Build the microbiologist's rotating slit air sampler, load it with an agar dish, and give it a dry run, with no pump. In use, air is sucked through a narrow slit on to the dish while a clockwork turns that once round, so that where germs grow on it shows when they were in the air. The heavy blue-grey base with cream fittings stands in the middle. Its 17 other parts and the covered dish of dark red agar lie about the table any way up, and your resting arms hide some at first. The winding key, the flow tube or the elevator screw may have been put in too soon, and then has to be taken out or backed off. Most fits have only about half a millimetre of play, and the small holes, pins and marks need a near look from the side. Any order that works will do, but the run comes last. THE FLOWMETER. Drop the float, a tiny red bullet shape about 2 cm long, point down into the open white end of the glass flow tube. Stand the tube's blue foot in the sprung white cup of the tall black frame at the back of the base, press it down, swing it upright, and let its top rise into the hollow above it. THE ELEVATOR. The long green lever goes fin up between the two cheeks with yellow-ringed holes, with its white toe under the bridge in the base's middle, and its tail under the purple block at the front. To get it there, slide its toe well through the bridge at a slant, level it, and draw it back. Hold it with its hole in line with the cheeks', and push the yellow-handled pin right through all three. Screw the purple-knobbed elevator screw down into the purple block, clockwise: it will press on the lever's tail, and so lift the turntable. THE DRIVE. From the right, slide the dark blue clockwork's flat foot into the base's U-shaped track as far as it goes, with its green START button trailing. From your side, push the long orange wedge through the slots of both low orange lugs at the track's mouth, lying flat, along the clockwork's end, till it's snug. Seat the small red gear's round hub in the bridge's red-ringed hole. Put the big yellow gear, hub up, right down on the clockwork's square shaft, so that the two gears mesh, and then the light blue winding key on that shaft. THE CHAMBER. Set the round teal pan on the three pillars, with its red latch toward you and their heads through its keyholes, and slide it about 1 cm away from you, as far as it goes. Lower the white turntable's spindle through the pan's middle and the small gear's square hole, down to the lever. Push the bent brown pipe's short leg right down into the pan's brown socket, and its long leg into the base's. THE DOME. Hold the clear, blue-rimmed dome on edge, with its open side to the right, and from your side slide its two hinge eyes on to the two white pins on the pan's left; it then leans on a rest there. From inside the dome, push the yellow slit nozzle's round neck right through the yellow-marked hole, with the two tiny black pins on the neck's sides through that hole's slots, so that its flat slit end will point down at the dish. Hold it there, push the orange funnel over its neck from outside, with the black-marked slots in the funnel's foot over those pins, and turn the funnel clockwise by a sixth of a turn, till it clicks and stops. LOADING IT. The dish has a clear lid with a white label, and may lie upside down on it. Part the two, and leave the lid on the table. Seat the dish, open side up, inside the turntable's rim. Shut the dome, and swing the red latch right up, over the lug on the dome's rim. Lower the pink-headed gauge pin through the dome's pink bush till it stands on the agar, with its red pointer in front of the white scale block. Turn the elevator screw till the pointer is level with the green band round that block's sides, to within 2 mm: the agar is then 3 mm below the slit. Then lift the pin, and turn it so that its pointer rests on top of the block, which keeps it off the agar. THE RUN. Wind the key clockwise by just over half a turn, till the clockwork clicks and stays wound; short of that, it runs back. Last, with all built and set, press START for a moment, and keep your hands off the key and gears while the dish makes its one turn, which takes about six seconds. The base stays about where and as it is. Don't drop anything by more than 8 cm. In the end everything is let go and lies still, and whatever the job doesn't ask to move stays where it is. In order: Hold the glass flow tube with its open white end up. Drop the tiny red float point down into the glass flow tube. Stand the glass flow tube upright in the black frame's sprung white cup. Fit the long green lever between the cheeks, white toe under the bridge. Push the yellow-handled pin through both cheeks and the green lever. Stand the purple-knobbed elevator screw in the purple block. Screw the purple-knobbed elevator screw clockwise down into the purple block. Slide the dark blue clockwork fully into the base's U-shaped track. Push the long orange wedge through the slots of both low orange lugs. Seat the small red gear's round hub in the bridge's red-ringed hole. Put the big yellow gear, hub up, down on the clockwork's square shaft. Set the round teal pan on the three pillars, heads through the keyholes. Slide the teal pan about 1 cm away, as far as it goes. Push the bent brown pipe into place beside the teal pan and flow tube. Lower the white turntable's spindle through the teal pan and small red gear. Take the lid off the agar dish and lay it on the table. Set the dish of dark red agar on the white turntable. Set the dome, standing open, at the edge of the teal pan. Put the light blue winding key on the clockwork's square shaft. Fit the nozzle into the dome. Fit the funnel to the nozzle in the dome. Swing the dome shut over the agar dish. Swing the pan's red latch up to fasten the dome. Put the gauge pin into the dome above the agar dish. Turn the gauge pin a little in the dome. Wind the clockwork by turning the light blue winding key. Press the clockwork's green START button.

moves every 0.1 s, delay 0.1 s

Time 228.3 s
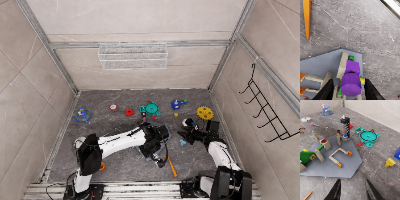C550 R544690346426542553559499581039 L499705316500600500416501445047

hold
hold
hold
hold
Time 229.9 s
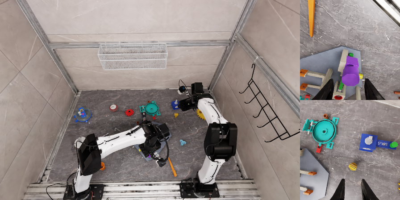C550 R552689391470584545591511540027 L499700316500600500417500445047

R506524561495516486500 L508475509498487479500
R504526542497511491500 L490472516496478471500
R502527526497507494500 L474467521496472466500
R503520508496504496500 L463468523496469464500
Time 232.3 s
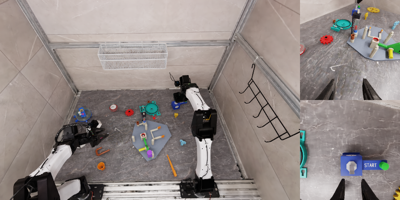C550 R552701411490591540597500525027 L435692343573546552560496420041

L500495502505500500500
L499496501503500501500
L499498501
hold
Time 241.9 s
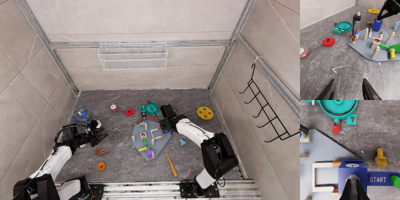C550 R526704363490588546596497527009 L435691344572544554560499420041

R483516487495497501491
R481516486494496502491
R478516486494496503491
R478516486493496503491
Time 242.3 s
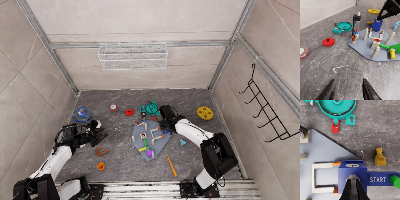C550 R526704362493588547597495525009 L435691344572544554560499420040

R476516485493495504491
R473515485493494504491
R473514485493494505491
R471514484493493505491
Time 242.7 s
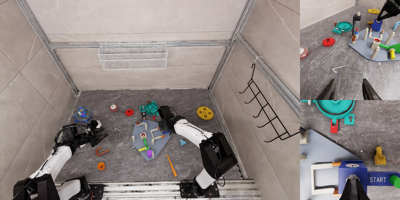C550 R526705362495588548597493523009 L435691344572544554560499420040

R468514483493493506491
R468514484492492506491
R466514483492492507491
R463514482492491508491
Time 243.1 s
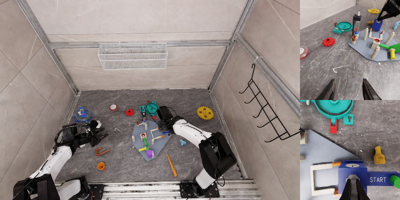C550 R525704362498587549597490521009 L435691344572544554560499420040

R463514482492491508491
R461514482492490509491
R458514481491490509491
R459514481491490510491
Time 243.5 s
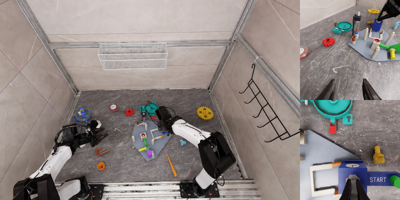C550 R525704362501587549597488519009 L435691344572544554560499420040

R456514480491489510491
R454514480491489511491
R452514479491488512491
R450514478491488512491
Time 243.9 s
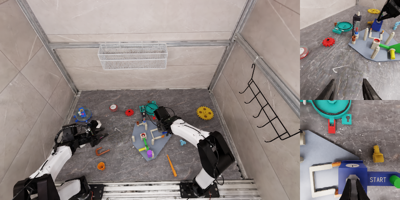C550 R525704362503587549597486518009 L435691344572544554560499420040

R447514478491487513491
R446514477491487513491
R500500500500500500491
R500500500500500500491
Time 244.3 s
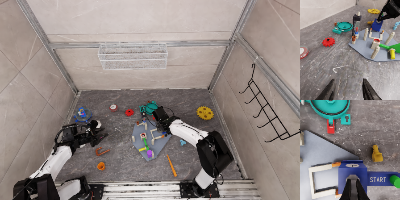C550 R524704361506586550597484516009 L435691344572544554560499420040

R497501499
R495501498
R495501498
R502501499497495504491
R507501500495492507491
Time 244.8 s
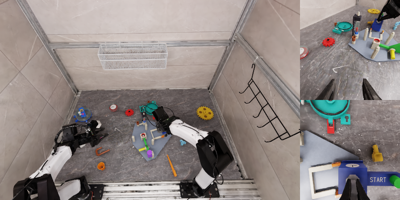C550 R524704361506586550597484516009 L435691344572544554560499420040

R507501499495492507491
R505503496495490507491
R503506493494488508491
R503509491493488507491
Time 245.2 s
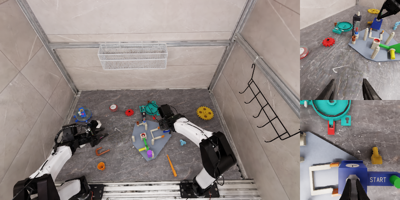C550 R526703363496588547597493522009 L435691344572544554560499420040

R504511490493490506491
R500512489495492503491
R496513488496494502491
R496513489497496501491
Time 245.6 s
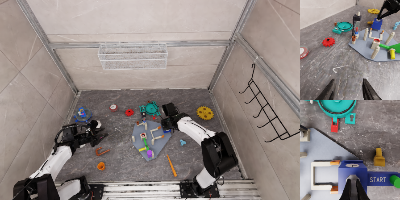C550 R528704363488590543596500528009 L435691344572544554560499420040

R498512490498497500491
R500512492
R501513492
R501512492
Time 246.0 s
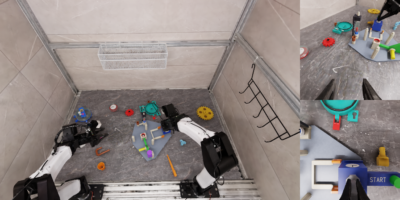C550 R527706362486590542596501529009 L435691344572544554560499420040

R501512492
R501511492
R501510492
R501509492
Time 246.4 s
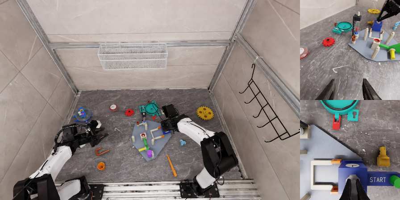C550 R527706362486590542596501530009 L435691344572544554560499420040

R501509492498498499491
R500507493
R499504496
R499503496
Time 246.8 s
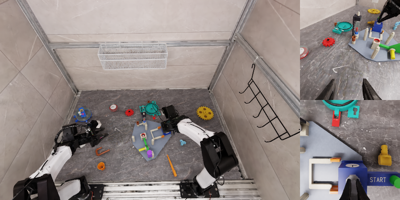C550 R527708361486590541595501530009 L435691344572544554560499420040

R500503497
R500503497
R500503497
R500503497
R500503497
R500503497
R500503497
R500503498
R500503498
R500503498
R500503498
R500503498
R500503498
R500503498
R500503498
R500503498
R500503498
R500502498
R500502498498500500522
R500502498499500500522
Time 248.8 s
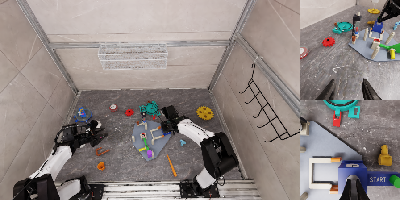C550 R527708361486590542595501531011 L435691344572544554560499420040

R500502499499500499517
R503500502
R504498505
R503497505
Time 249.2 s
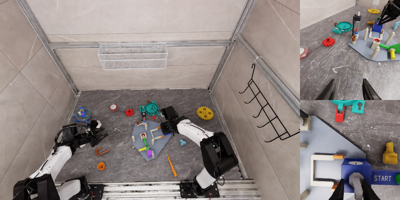C550 R526709359485591539594502533029 L435691344572544554560499420040

R503497505
R502497504
R502497504
R502497504
R501497504
R500497503
R499497503
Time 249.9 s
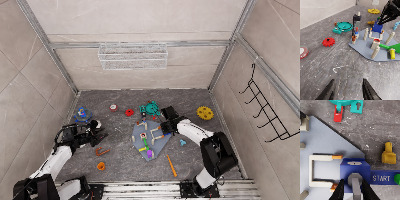C550 R527709359486591539595501532030 L435691344572544554560499420040

R499497502
R499498501
hold
hold
